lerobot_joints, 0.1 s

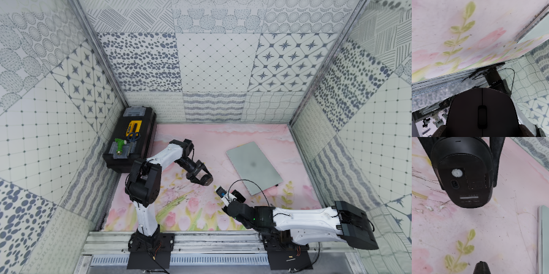R joints 76 68 30 -1 40 3, 179 -28 130, 76 43 -49, 62 -70 35, 0. L joints -23 109 79 -69 55 -47, 252 56 123, -40 -74 -55, 62 -66 43, 56. Camera -105 61 907, 63 -1 -78, -1 -100 0
{"right_j1.pos": 75.5, "right_j2.pos": 68.3, "right_j3.pos": 30.2, "right_j4.pos": -1.0, "right_j5.pos": 40.5, "right_j6.pos": 2.8, "right_grip.pos": 0, "left_j1.pos": -22.7, "left_j2.pos": 109.3, "left_j3.pos": 79.1, "left_j4.pos": -68.9, "left_j5.pos": 55.2, "left_j6.pos": -46.8, "left_grip.pos": 62}

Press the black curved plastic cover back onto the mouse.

{"right_j1.pos": 75.8, "right_j2.pos": 70.1, "right_j3.pos": 31.1, "right_j4.pos": 8.2, "right_j5.pos": 42.5, "right_j6.pos": -4.1, "right_grip.pos": 0, "left_j1.pos": -22.7, "left_j2.pos": 109.3, "left_j3.pos": 79.1, "left_j4.pos": -68.9, "left_j5.pos": 55.2, "left_j6.pos": -46.8, "left_grip.pos": 17}
